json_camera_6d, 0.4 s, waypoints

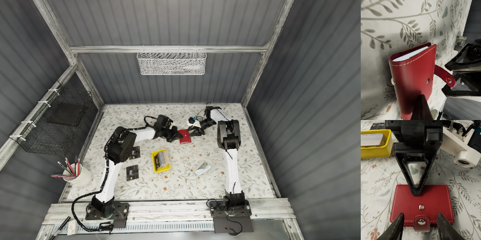R 64 84 1009, -82 48 33, -18 -75 64, 42. L 6 111 1011, 81 26 52, 56 -60 -58, 0. Camera 886, -1 -63 -78
{"right": {"position": [0.064, 0.084, 1.009], "rotation": [-0.550, -0.462, -0.696, -0.179, -0.748, 0.639], "gripper": 0.042}, "left": {"position": [0.006, 0.111, 1.011], "rotation": [-0.161, -0.759, 0.630, 0.558, -0.597, -0.576], "gripper": 0.000}}

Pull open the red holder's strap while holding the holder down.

{"right": {"position": [0.089, 0.074, 1.009], "rotation": [-0.568, -0.643, -0.514, -0.043, -0.600, 0.799], "gripper": 0.042}, "left": {"position": [0.006, 0.103, 1.002], "rotation": [-0.159, -0.763, 0.627, 0.559, -0.593, -0.580], "gripper": 0.000}}
